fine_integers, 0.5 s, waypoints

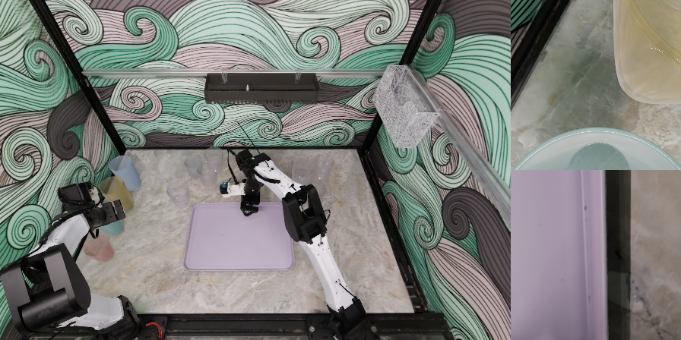R 428 -21 18, 0 21 -98, 100 -2 0, 95. L 326 465 99, 53 25 -81, 44 -90 0, 96. Camera -129 -58 877, 65 0 -76, 0 -100 -1
42787,-2060,1825,-21276,-20948,-2251,9534,32639,46481,9935,-27931,-6443,-9097,9564

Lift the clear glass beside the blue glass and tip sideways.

41214,-3476,5466,-21980,-20175,-2673,9675,32450,46427,10629,-27868,-6464,-9106,9636
